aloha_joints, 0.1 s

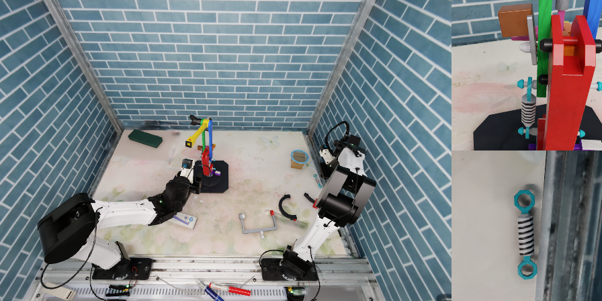R joints -33 108 86 -51 -4 -39, 358 -523 107, 28 -9 -96, 9 -99 12, 31. L joints -50 85 34 31 -35 -11, 328 59 168, 94 -23 -27, -24 -97 0, 49. Camera -151 -63 861, 65 -1 -76, 0 -100 1
[-0.876, 1.476, 0.600, 0.543, -0.612, -0.191, 0.53, -0.581, 1.878, 1.498, -0.896, -0.078, -0.679, 0.34]

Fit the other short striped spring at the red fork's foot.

[-0.883, 1.568, 0.642, 0.639, -0.595, -0.177, 0.54, -0.581, 1.875, 1.496, -0.897, -0.077, -0.679, 0.35]
